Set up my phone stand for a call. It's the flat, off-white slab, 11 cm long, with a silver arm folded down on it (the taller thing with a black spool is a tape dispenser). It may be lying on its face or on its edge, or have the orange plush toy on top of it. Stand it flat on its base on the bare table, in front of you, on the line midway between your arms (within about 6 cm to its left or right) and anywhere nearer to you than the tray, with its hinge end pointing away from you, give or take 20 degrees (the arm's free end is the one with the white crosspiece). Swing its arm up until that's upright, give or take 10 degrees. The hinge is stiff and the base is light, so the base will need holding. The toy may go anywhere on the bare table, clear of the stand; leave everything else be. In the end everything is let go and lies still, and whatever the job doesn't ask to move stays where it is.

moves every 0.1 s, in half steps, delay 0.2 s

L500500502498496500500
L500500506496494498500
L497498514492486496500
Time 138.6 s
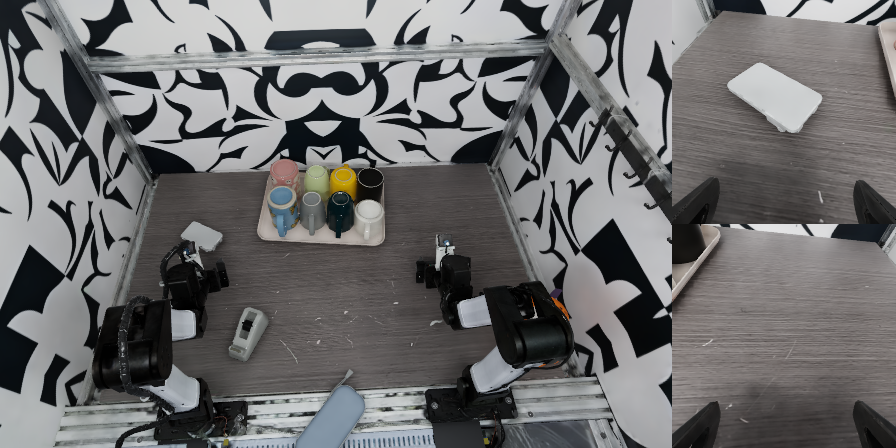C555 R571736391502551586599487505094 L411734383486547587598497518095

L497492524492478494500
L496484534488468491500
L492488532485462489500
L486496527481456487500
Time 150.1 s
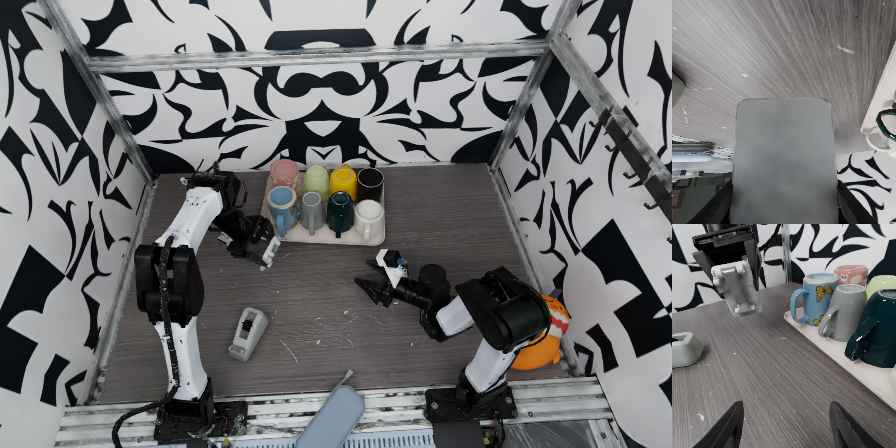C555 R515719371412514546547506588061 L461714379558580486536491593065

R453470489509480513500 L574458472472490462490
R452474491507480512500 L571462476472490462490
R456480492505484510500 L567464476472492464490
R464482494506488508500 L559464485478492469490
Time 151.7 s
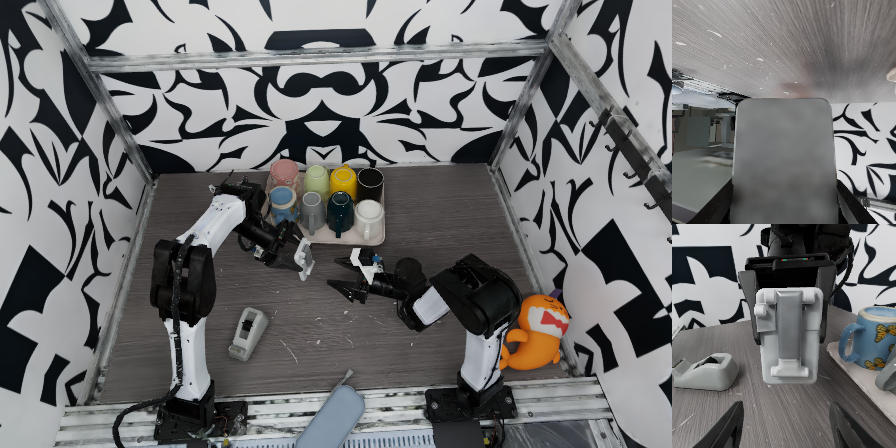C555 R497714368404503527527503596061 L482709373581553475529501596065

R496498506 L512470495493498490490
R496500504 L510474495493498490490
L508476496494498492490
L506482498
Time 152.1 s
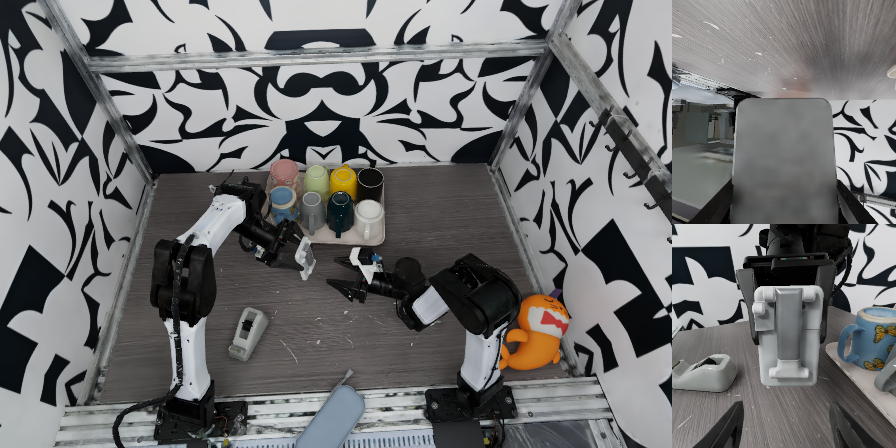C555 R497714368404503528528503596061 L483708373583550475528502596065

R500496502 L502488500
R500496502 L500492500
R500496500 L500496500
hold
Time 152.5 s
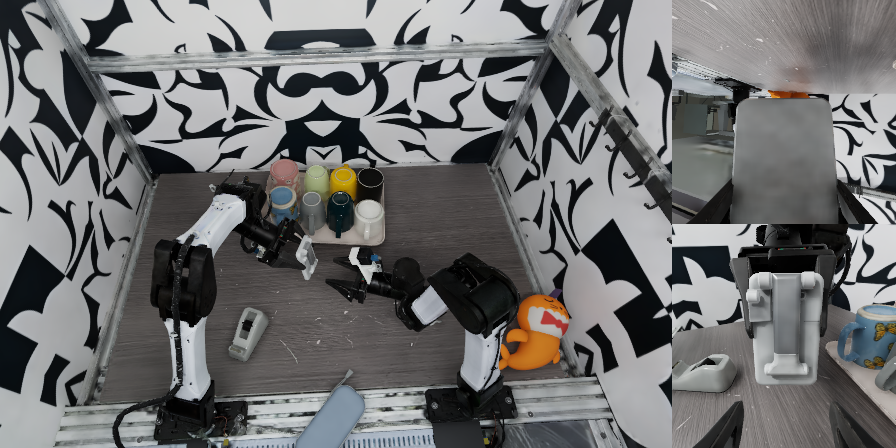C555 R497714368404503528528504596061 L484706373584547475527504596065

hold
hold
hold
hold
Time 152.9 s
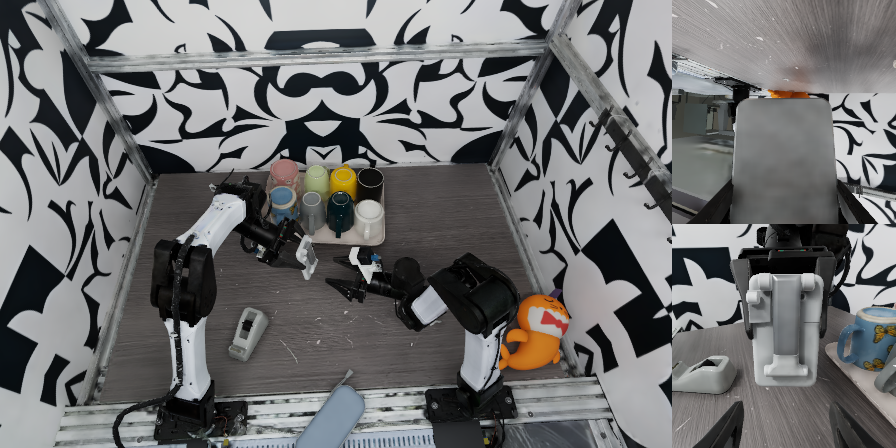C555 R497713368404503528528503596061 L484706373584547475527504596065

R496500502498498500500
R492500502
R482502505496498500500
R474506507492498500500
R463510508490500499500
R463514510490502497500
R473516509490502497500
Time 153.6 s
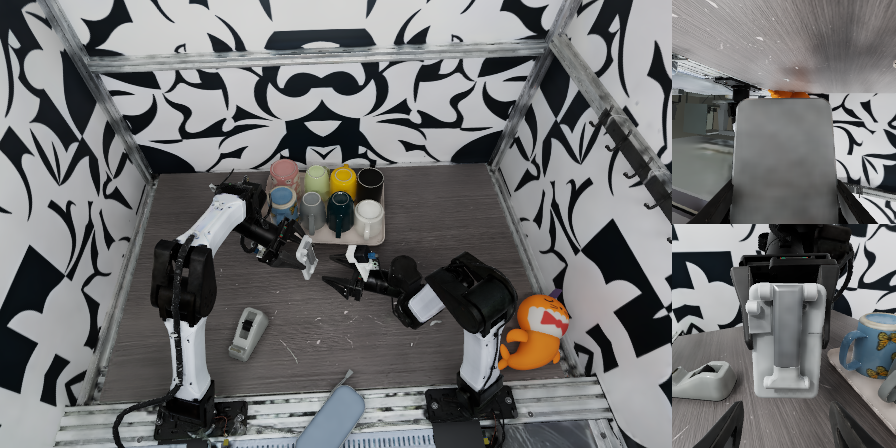C555 R494712369404501527527503596061 L484706373584547475527504596065

R479516511490502495500
R481516511492502496500
R479514509494502496500
R484516505494502496500
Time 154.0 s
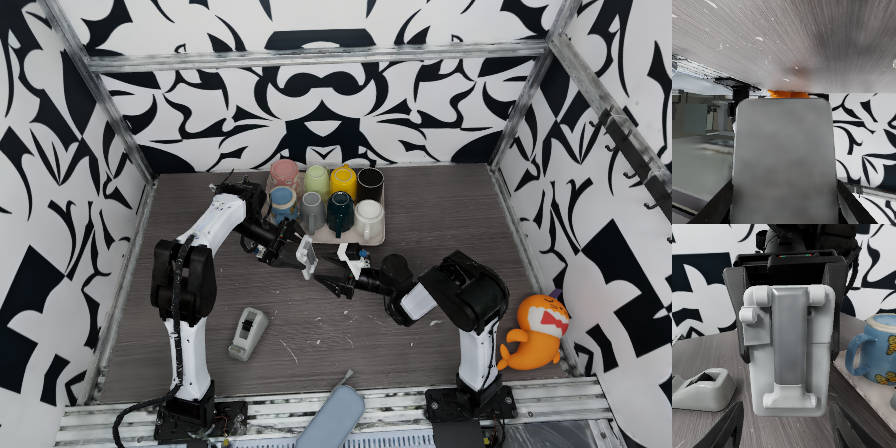C555 R489712370404501527527505596061 L484706373585547475527503596065

R486516505494502496500
R486514507494502496500
R484514507494500496500
R486514505494500496500
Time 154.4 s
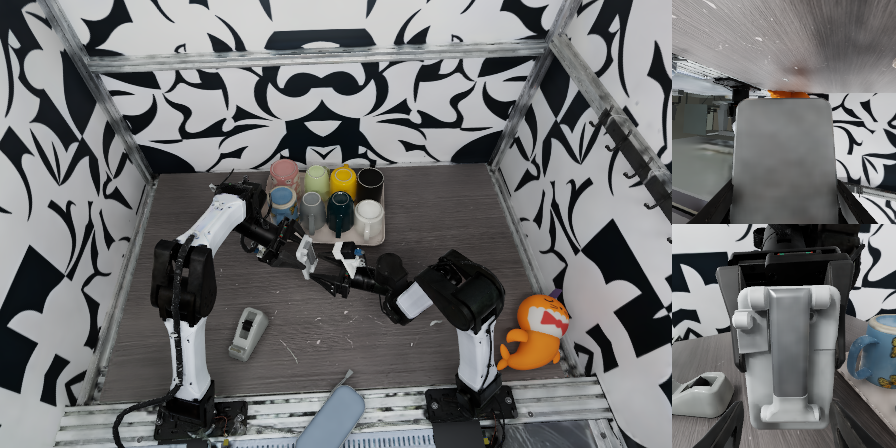C555 R487713371404501527527505596061 L484706373585547475527503596065

R488516503494500496500
R492516504494500496500
R494514502494500496500
R496512502494500496500 L500496498
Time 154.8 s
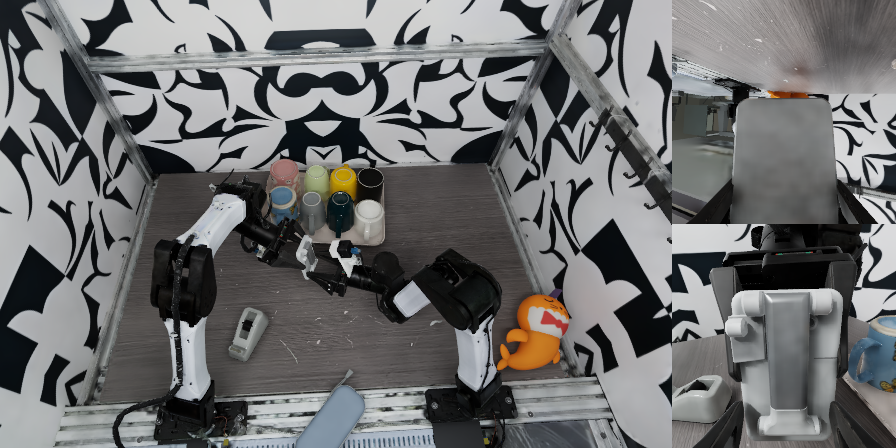C555 R485713372404501527527505596061 L484706373584548475527503596065

R496512500494500496500 L500496498
R496512500494500496491 L500496498
R496512500494500496491 L502496498
R496510498496500496482 L502496498
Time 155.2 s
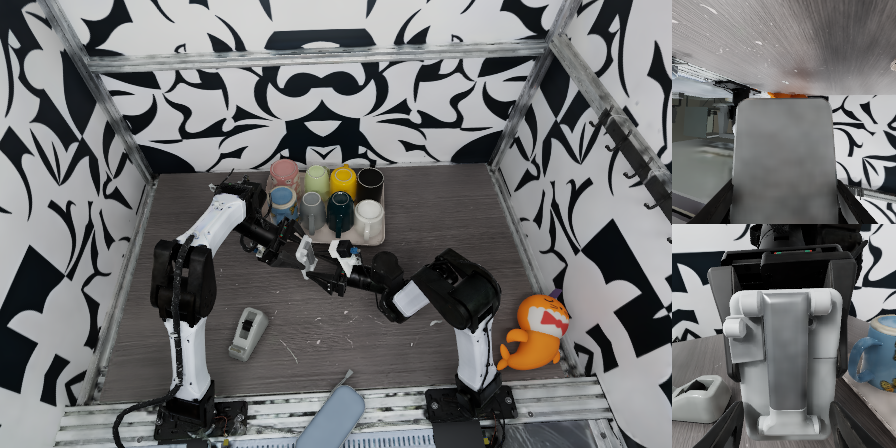C555 R485713372404501528528506596059 L484707373584549475527503596065

R498506500498500498482 L502494498
R500504502498500498482 L504494496
R498502498500498500482 L506492498
R498502498500498500491 L506494498
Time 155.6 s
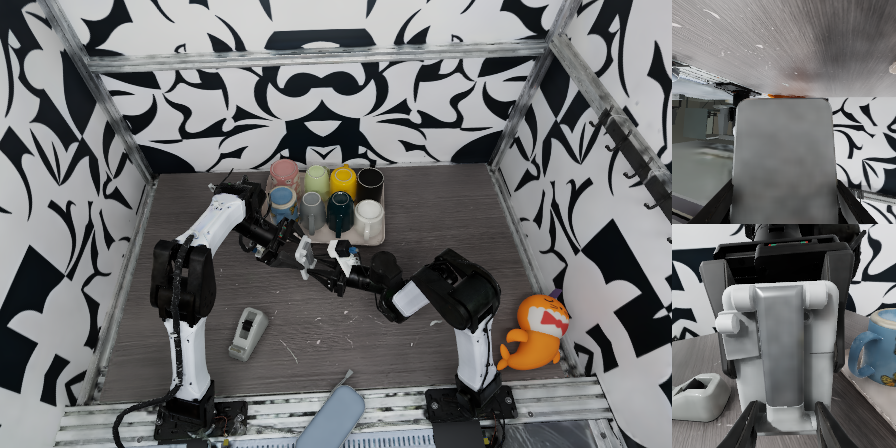C555 R484714372404503528528507596041 L483707373583550475527503596065

R498502498500498500491 L506492498
R498502498500500500491 L506494498
L504494498
L504494498
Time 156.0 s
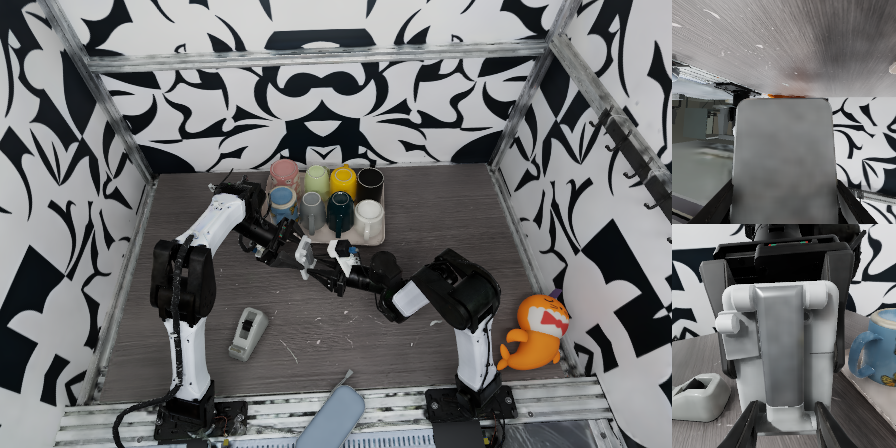C555 R484714372404503528528507596040 L483707373583549475527503596065

L504494498
L504494498
L504494498
L504494498
L504494498
R500500498500500500514 L504494498
R500500498500500500507 L504494498
L504494500
L506494500
L506496500
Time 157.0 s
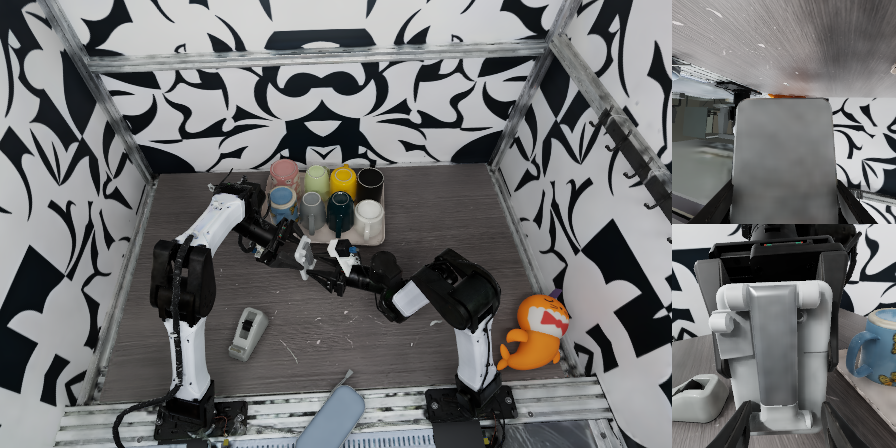C555 R484714373404503529529507595049 L483707373583549475527504596065

L506496500
L506496500
R502502496500498500507 L506496500
R506502496500498500506 L506496500
R512504495 L506496502
R517506491 L506496502
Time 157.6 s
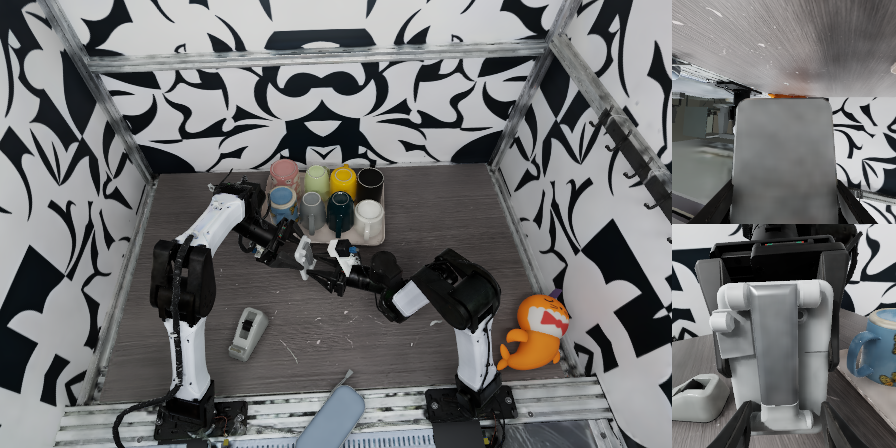C555 R485714373404503529529507595051 L483707373583549475527504596065

R517508491 L506496502
R515508491 L504498502
R514508493
R506508494
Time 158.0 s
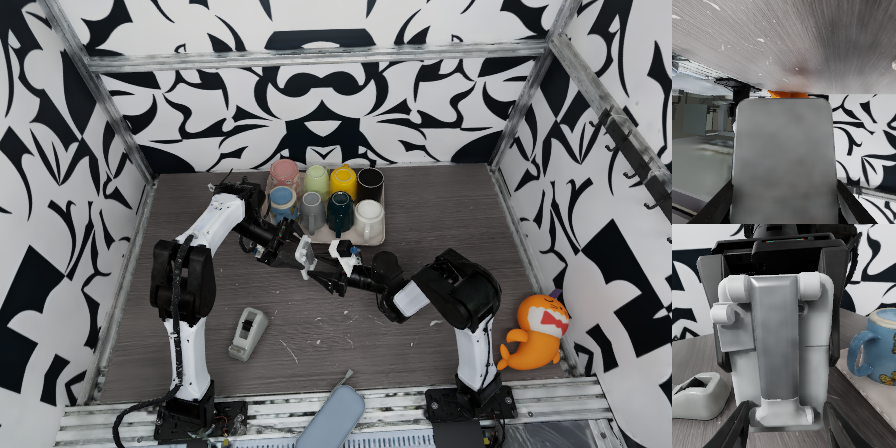C555 R485714372404503528528507596053 L484706373584547475527504596065

R500510496
R500510498
R496510498
R494510500
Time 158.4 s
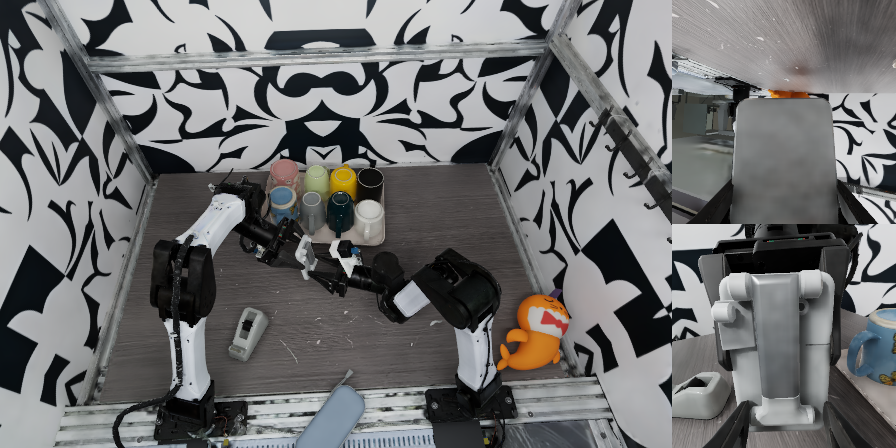C555 R485714372404503528528507596053 L484706373584547475527504596065

R494510500
R494510498
R494508496498500498491
R494508496498500498491
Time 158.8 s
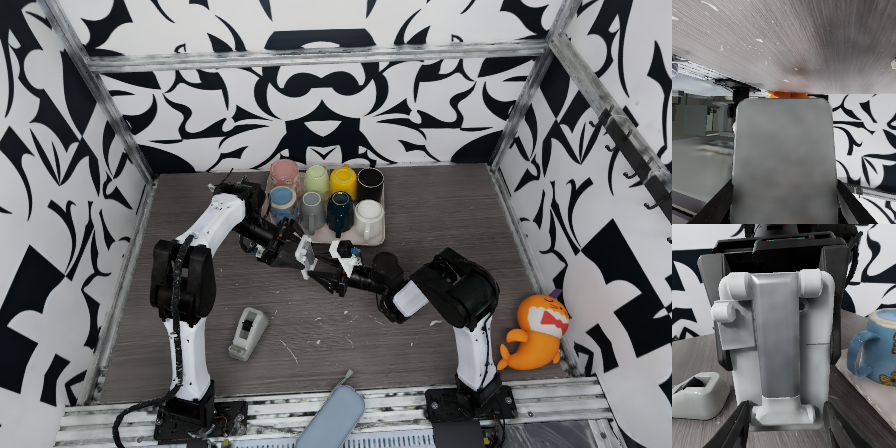C555 R485715373404502528528507596053 L484706373584548475527503596065

R496508496498500498482
R498508498498500498482
R496506498500500498482
R496506496500500498491
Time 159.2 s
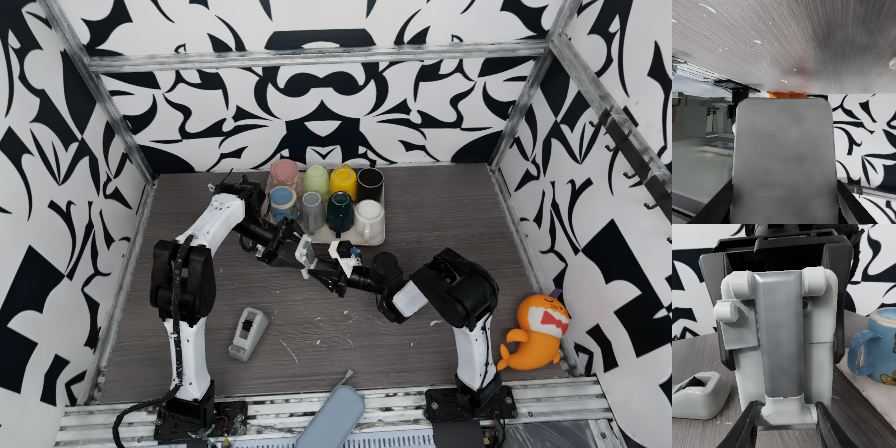C555 R485715372404503528528507596041 L484706373584548475527502596065

R496506496498500498491
R496506496498500498491
R496506496
R496506496
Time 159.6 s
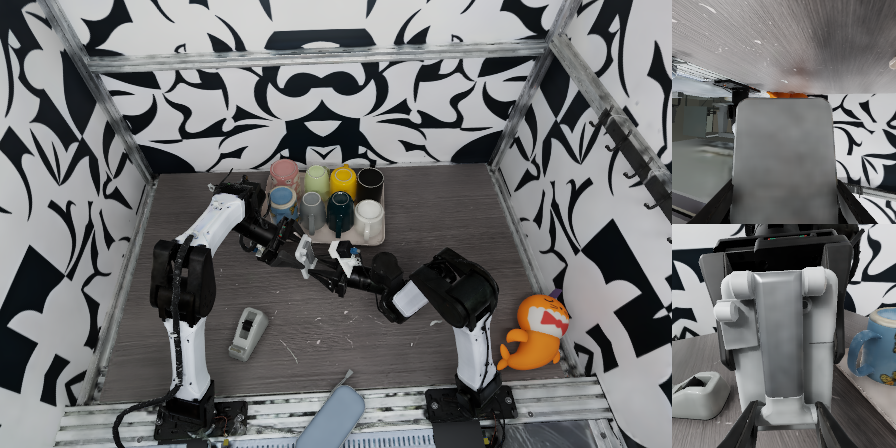C555 R485715372404503528528507596041 L484706373584548475527502596065

R496506496
R496506496
R496506496
R496506496
R496506496
R498504498500498500490 L502500498500500500514
R500500498 L502502500502500500505
L498504500502500502515
R506482504504500504490 L480526507501500512509
R508472508508502508490 L451546517501498520514
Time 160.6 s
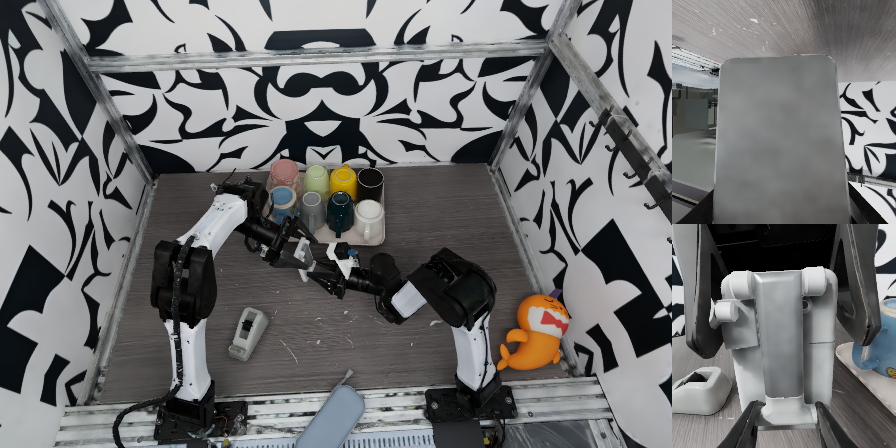C555 R484718372404506527527509596041 L487702372587541474528500596074

R508468508510502509490 L429556524501498522508
R510468507506502508490 L400566528505498522505
R510470507504504506490 L384574532505500522500
R510470505504504506490 L401580520501504524500
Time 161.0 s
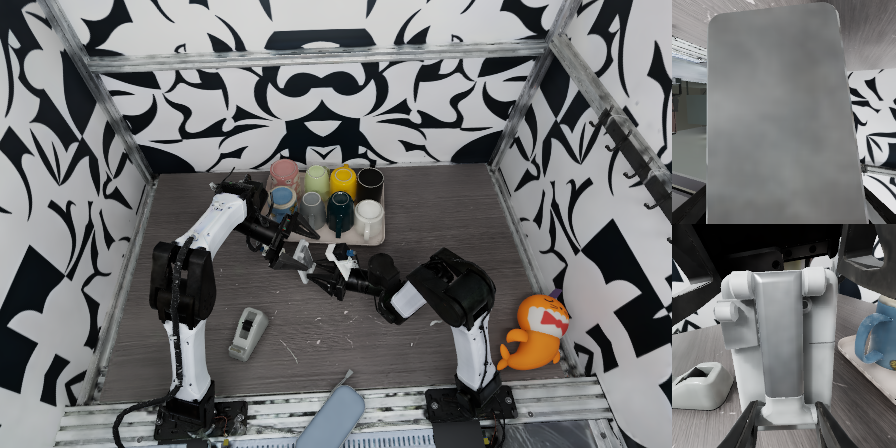C555 R484719371404508527527511596041 L486699372589538476527497596088

R512474503494506502490 L414578503509512525500
R514476501484508499490 L421570486519518523500
R516476499474512495490 L421566478529520524500
R516478495467516490490 L417564471535522522500
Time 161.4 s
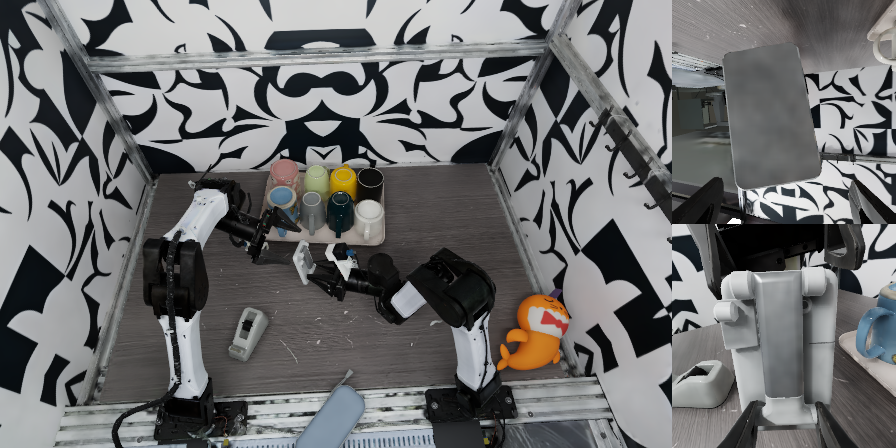C555 R484720371404510526528514595041 L476701377591538481524491597089

R518488493463518486490 L418558469539522522500
R518500493459518484490 L424548468543524522500
R522508493459520482490 L430546468545524523500
R522510495459520482490 L432550470543524524500
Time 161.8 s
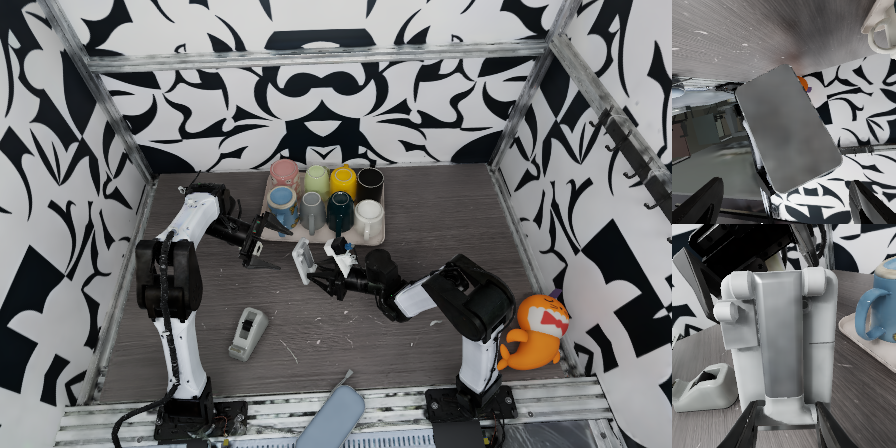C555 R485719370406521529534528590041 L470703374591538483529473592089

R518502497461522482490 L433554474543524524500
R516492501465522484490 L435558478545524525500
R514486503467522482490 L439562479545524525500
R516486503469524482490 L443562481545524525500
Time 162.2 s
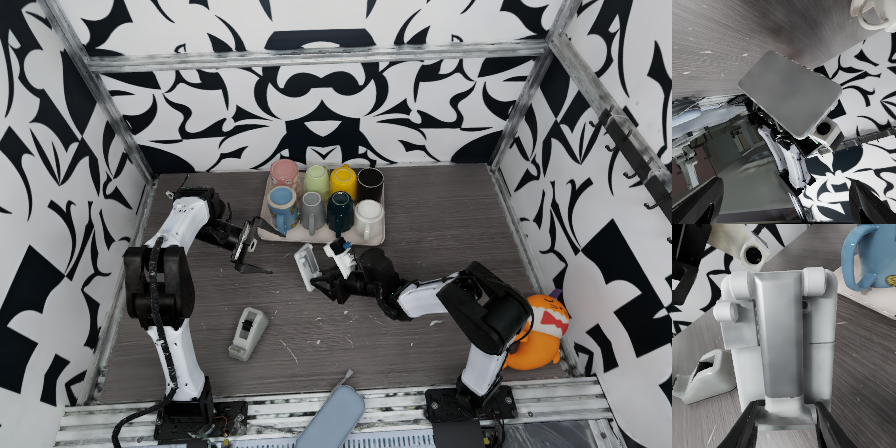C555 R487724368413539530546542578040 L466701371591540486533453582089

R516488501469524480490 L449564485545524525491
R518492497469526478490 L451566487547524525491
R520492497469526476490 L455568489547522527482
R520492497471528476490 L456570492547522527482
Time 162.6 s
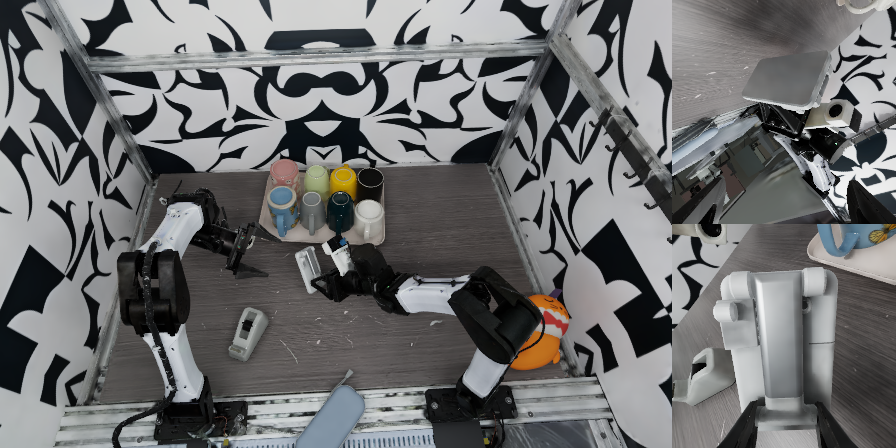C555 R488726367422555529559549564040 L464702369591541489537436567083

R522490499473528474490 L460570498547522527482
R522490497474530472490 L464574500547522527482
R524494497474530470490 L470576502547520527482
R524502495474530468490 L474578503546520529482
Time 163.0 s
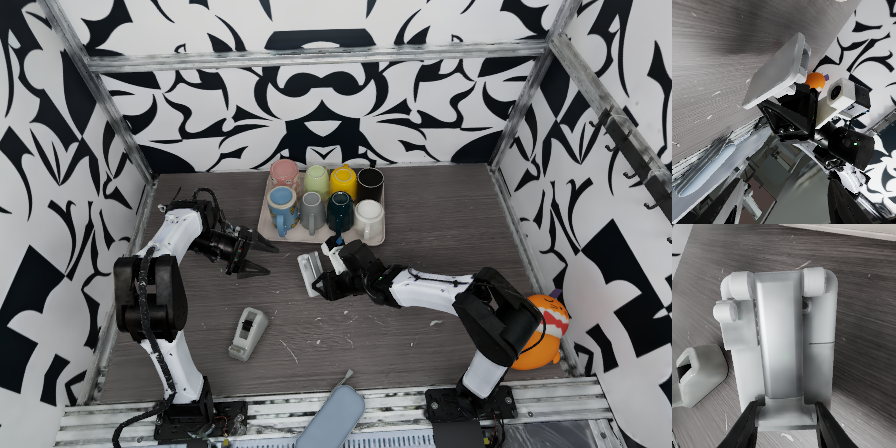C555 R490728365434570526572549548040 L464705368590542492540423549057

R528514494474532462490 L478576507548520529482
R533524492474532458490 L481576511550520529482
R537524490476532457490 L485580513548518529482
R539520490478534457490 L487582515546516529483
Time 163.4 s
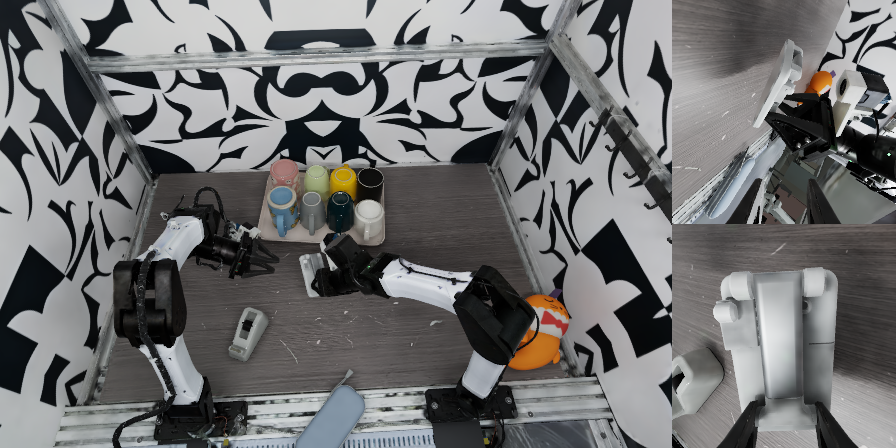C555 R490728364449583523584543533040 L465708367590543494543414529029

R539518490483534455490 L495586518540512528487
R539518490485534453490 L501588520534508528490
R541520490487532451490 L511594523526504530500
R545522490489530451490 L517596525518498529500
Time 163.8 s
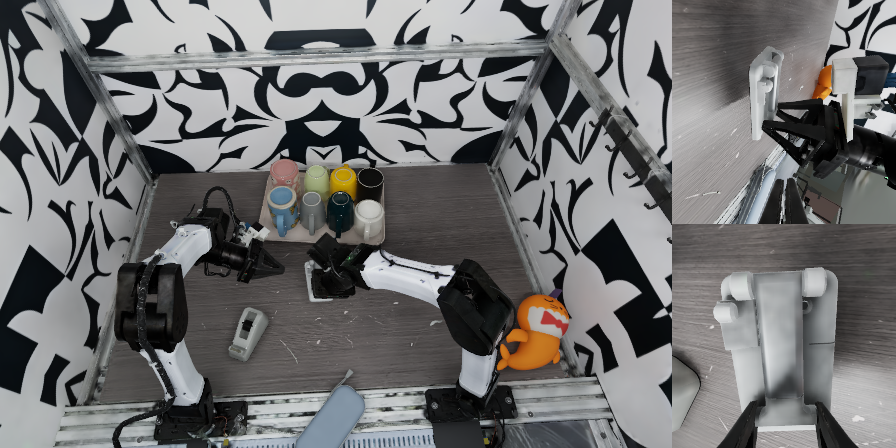C555 R491731362469593518595528517040 L470713366590544495544411509003

R546526493492526458490 L520598529514494529500
R544526494496522464490 L514596533512490529500
R540520498499516474490 L502588538510488529500
R532516504501510482490 L496584542510486529500
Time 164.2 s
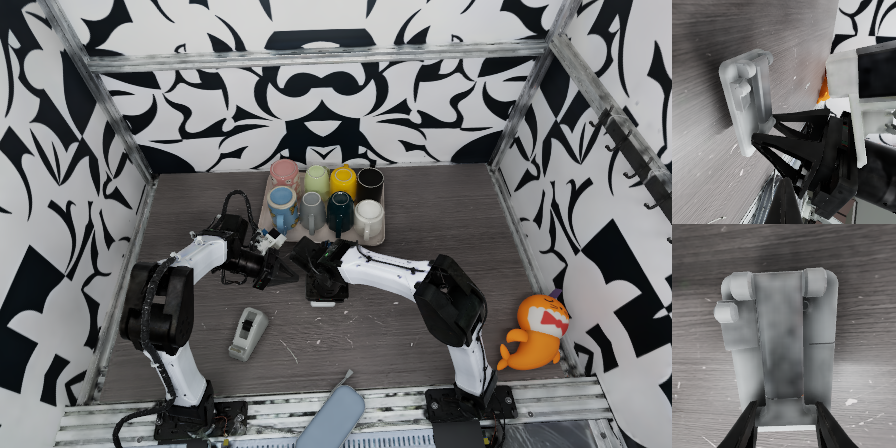C555 R493735360490598514599509504040 L478720364590544492544410502000

R524510507503508488490 L490586541508486531500
R520510509504506492490 L488590537506486530500
R520510509504504492490 L486592535504486530500
R518510509504504492490 L482590535504484530500
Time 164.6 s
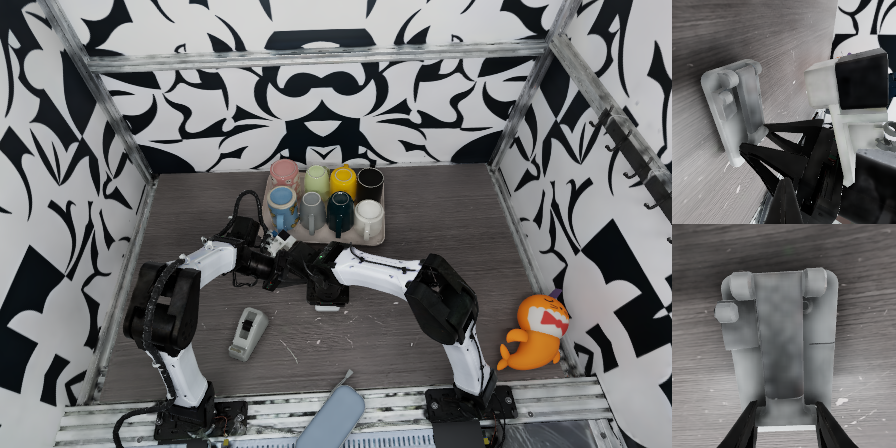C555 R495739359498599513600502500040 L484722365590543493544410499000

R516510507504502494490 L478584533504484530500
R516512507504502494490 L480582531504486528500
R514512507 L482580531504486528500
R510512507 L484582531504488528500
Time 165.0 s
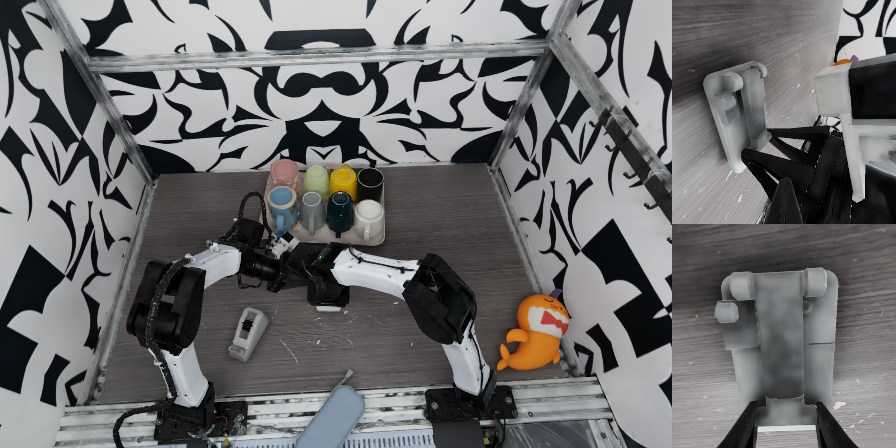C555 R496740359500599513600501499040 L485724365589545493545411500000

R508512506 L484580531506488528500
R506508506 L480576531507488526500
R502506506 L478570531507488526500
R500504508 L476568531507488524500
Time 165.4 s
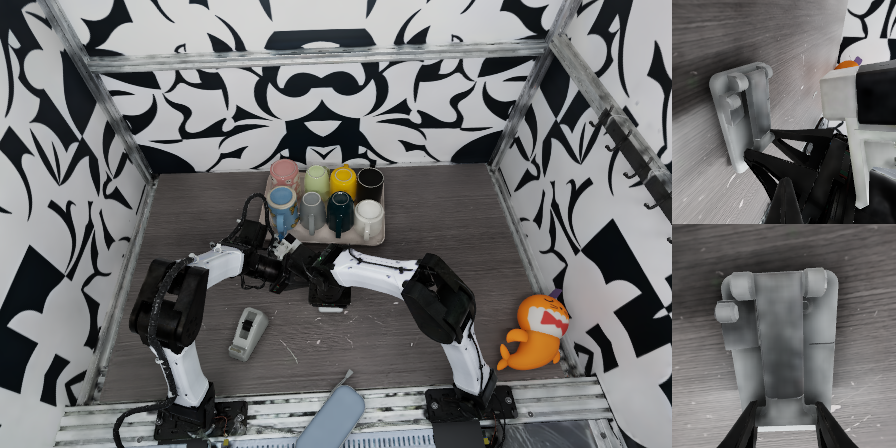C555 R498741359502599513600498498040 L487726365589546493546411501000

R500504508 L476568531507488524500
R500502508 L476566531509488525500
R502502506 L476560527507488524500
R506502502 L477546523507490522500
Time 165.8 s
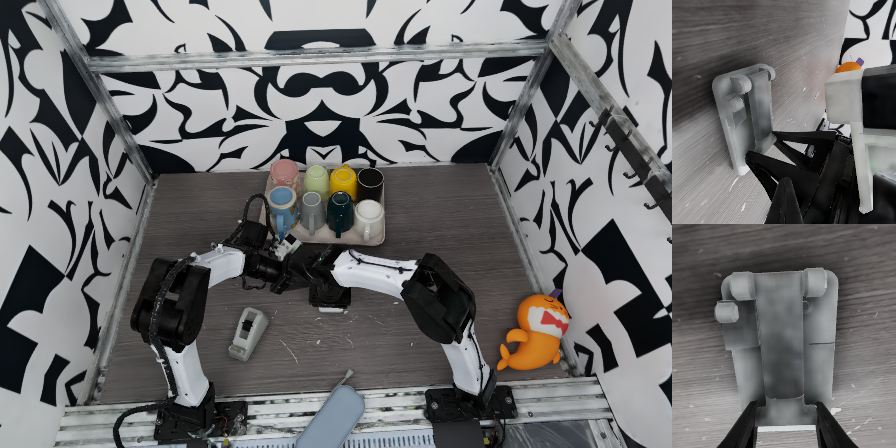C555 R497741359501599514600499498040 L487728366589546494546411501000

R512502497 L479534521505490520500
R514500497 L481524517505492516500
R512500497 L485518511503494514500
R510498497 L490514505501496510500
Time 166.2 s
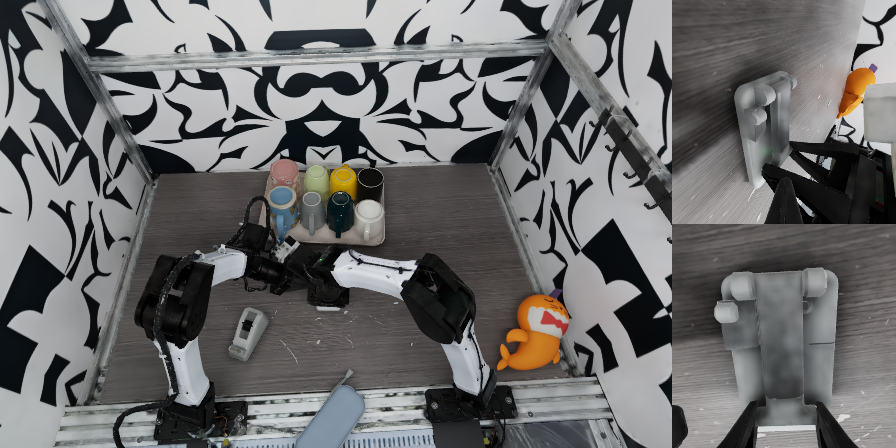C555 R496742360499599516600501498040 L486733368586551497551414500000

R510498497 L492508502500498506500
R508498498 L496504500
R504498500
hold
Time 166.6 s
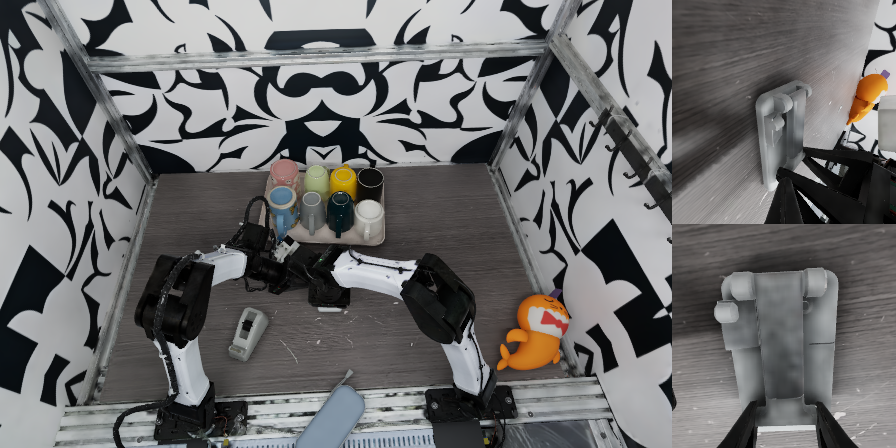C555 R497742360501599515600500499040 L485735369583555499555417500000

hold
hold
hold
hold
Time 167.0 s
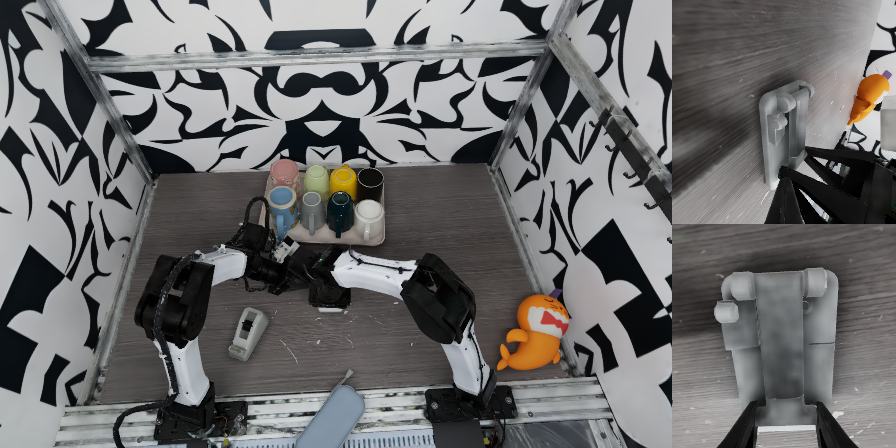C555 R497742359501599515600499499040 L484735369583556499556417500000

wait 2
L500496500
L500496500
L502496500
L502496500
L502496500
R500500500 L514502501
R498500500 L524508501
R500504500 L544516500
R500506500 L560522499
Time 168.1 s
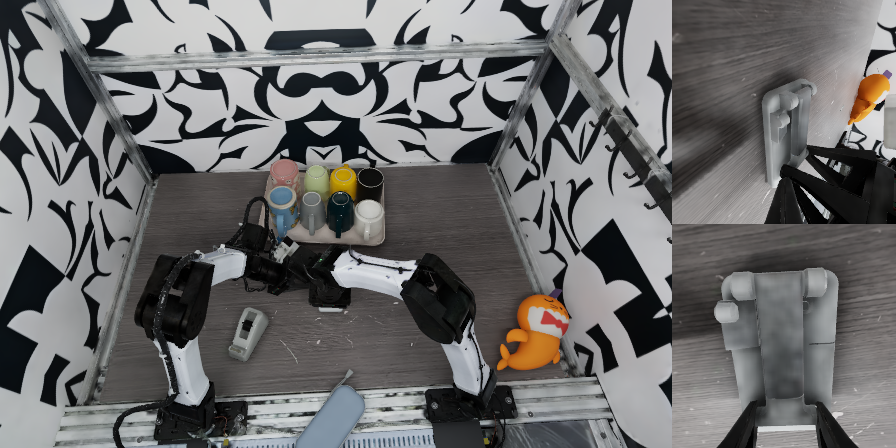C555 R497742360501599515600499499040 L484736369583556499556417500000

R500508500 L552518499
R500510500 L532514502
R500510500 L512518507
R498510500 L504522506
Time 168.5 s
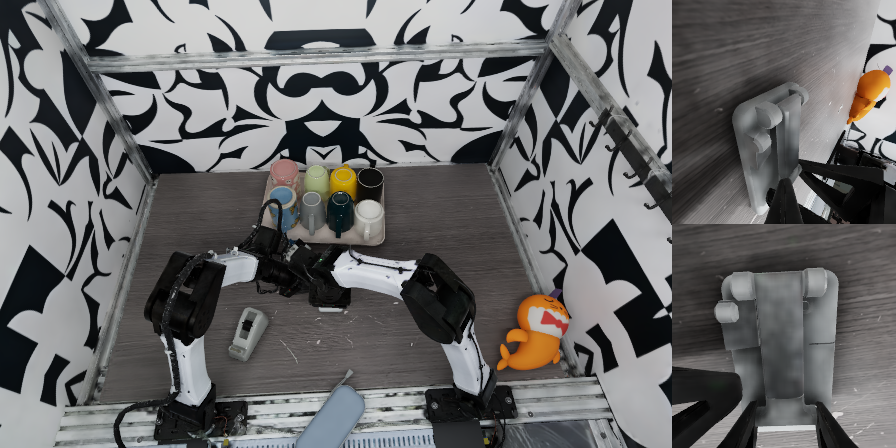C555 R497742360501599515600499499040 L492737368584554496554416499000

R500510500 L500538502498496506500
R500510500 L496546498498496508500
R500508500 L496538498498496508500
R500508498 L494532496497496510500
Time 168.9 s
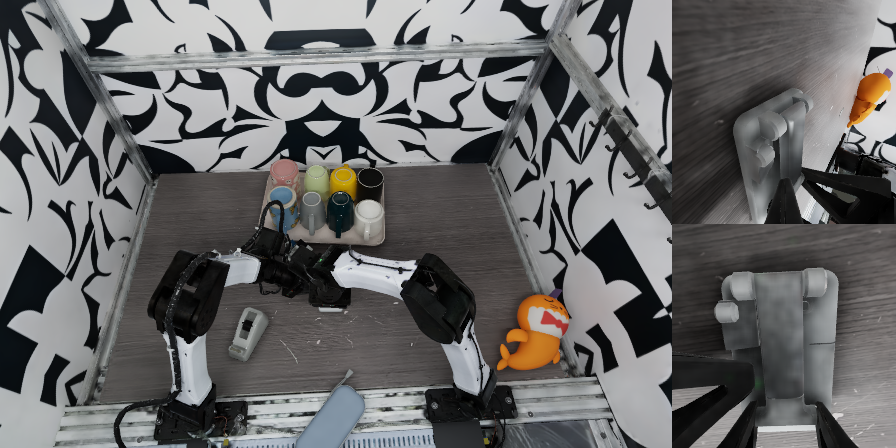C555 R497742360501599515600499499040 L493740368584554497554416500000

R500508498 L494532496497494514500
R500508498 L492538492495494516500
R500508498 L488542491493492518500
R500508498 L488544491493492518500
R500508498 L487548487491492520500
R500508498 L485554485489492523500
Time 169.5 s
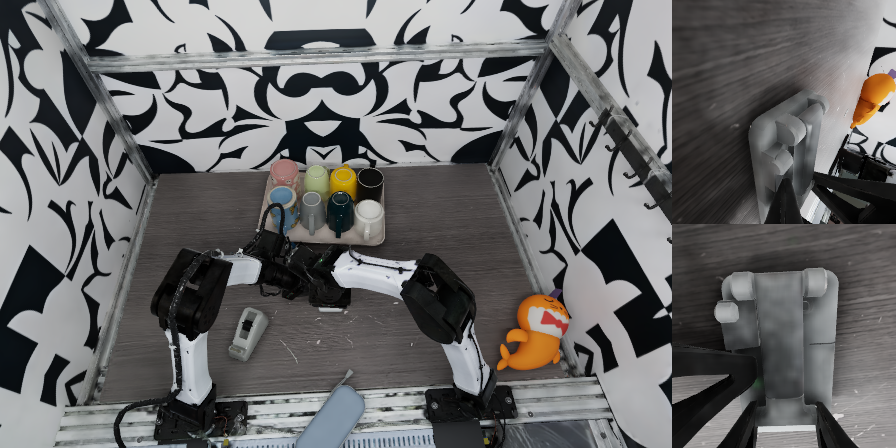C555 R497742360501599515600499499040 L493742368584554497554416501000

R500508498 L485556485489492523500
R502508498 L485554485489492523500
R502508500 L483554485489492523500
R500508500 L483554485489492523500
R500508498 L485554485489492523500
R500508498 L485554485489492523500
R500508498 L485554485489492523500
R500508498 L483554485489492523500
R500508498 L485554483489492523500
R502498500494500500507 L483556483489492523500
R502488500492498500500 L483558483489492523500
R500474502486498499500 L481562481489492523500
R500460504482498501500 L479566479489492523500
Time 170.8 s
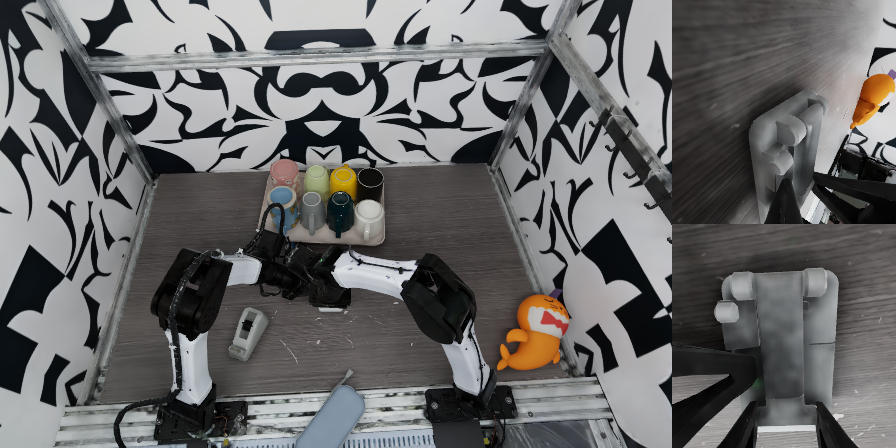C555 R497742360501599515600499499041 L493742368584554497554416501000

R498448508486498501500 L477570475489492523500
R499438510492498502500 L476574473487492523500
R497434516 L472578470487492525500
R497436520 L470582468485490525500
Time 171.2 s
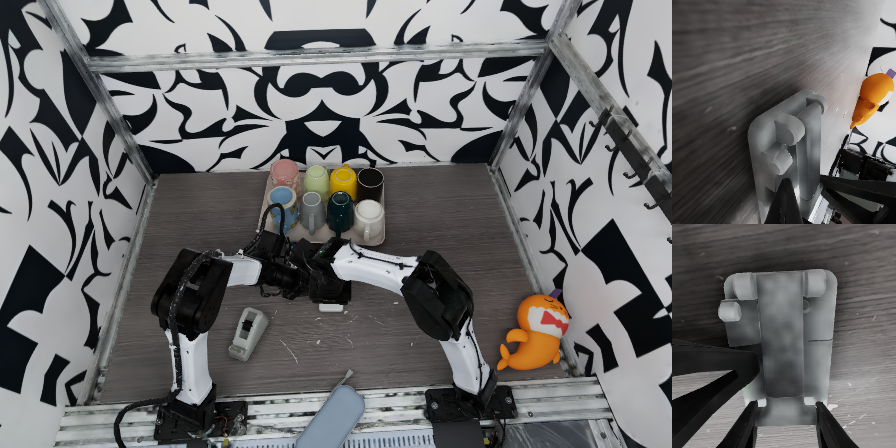C555 R498739360501600508600499499041 L493742368585553498553415499000

R497438526 L468586466484490527500
R496444528 L466590464482490529500
R496446534 L464590464480490531500
R496446538 L464592464478488533500
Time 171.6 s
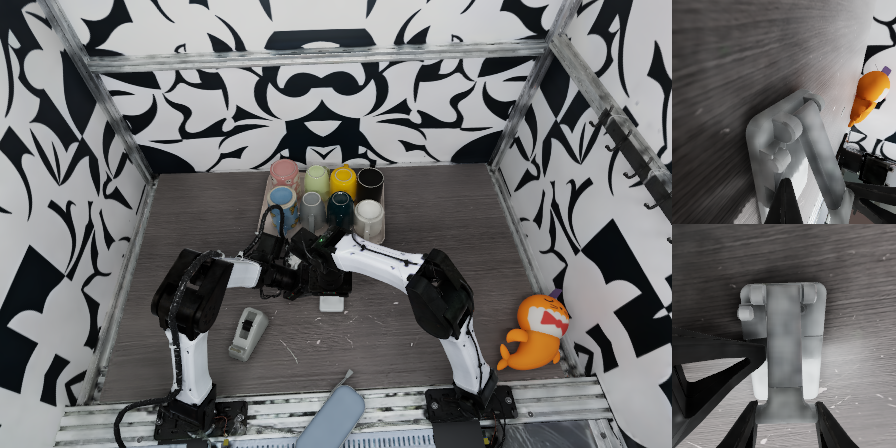C555 R498733362502600506600498499041 L494742368586551499551414496000

R494446544 L464592464476488533500
R493448548506498504500 L464592462476488533500
R495452554508500504500 L464592462476488535500
R493454558508500504500 L464592462474488535500
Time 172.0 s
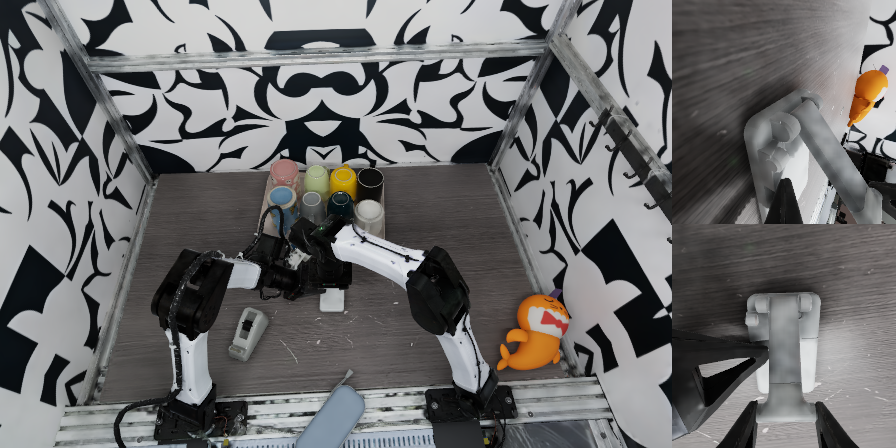C555 R498729365503600504600498500041 L494742368587550499550413495000

R495458562510500505500 L462592462474488535500
R494462564512500505500 L462592462474488535500
R495468558514502507500 L462592460474488535500
R495472558514502507500 L462592460472488534500
